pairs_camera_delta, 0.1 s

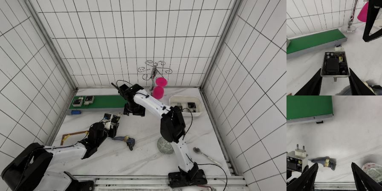R -51 121 850, 0 56 83, 100 8 -6, 80. L -192 180 858, 31 -34 89, 94 24 -23, 59. Camera 860, -2 -67 -74

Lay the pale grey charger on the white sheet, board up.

R: position x=-8 y=-5 z=-7 rotation rx=+7.3 ry=-9.9 rz=-12.2 grip=-8 | L: position x=-57 y=+4 z=-8 rotation rx=+1.4 ry=+3.8 rz=+2.8 grip=-14
